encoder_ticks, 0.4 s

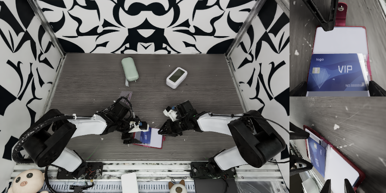R joints 28 88 28 -7 -42 32, 176 -76 29, -7 73 -68, 7 -67 -74, 18. L joints -38 90 32 1 35 47, 170 32 28, -7 -71 -70, -99 11 -1, 84. Camera -93 18 839, 51 -1 -86, 0 -100 1
2372,3049,2372,1966,1566,2415,18,1614,3076,2408,2057,2448,2577,84

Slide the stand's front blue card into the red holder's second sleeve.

2369,3075,2367,1949,1593,2422,18,1610,3077,2409,2055,2444,2575,80
